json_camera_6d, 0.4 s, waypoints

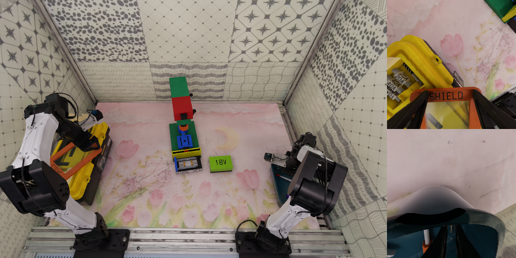R 431 184 930, 11 40 91, 37 -87 34, 15. L -420 51 818, 17 39 90, 77 51 -37, 79. Camera 883, 0 -60 -80
{"right": {"position": [0.431, 0.184, 0.930], "rotation": [-0.923, -0.300, 0.239, 0.369, -0.867, 0.336], "gripper": 0.015}, "left": {"position": [-0.420, 0.051, 0.818], "rotation": [0.609, -0.762, 0.219, 0.775, 0.513, -0.370], "gripper": 0.079}}

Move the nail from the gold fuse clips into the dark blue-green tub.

{"right": {"position": [0.431, 0.165, 0.906], "rotation": [-0.923, -0.302, 0.239, 0.370, -0.868, 0.333], "gripper": 0.016}, "left": {"position": [-0.418, 0.045, 0.808], "rotation": [0.610, -0.754, 0.243, 0.775, 0.504, -0.382], "gripper": 0.079}}
